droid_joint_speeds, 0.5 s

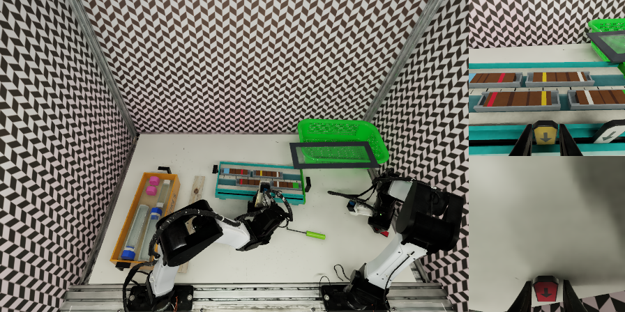R joints -28 103 56 -44 15 -82, 233 -474 14, -15 -23 -96, 82 -58 1, 26. L joints -63 111 51 33 -54 -23, 323 -29 113, 96 -10 -27, -10 -99 0, 24. Camera -129 80 883, 63 -1 -77, -1 -100 1

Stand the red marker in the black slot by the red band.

[0.00, 0.00, 0.02, -0.02, 0.01, 0.00, 0.91, 0.00, 0.00, 0.00, -0.01, 0.00, 0.00, 0.61]
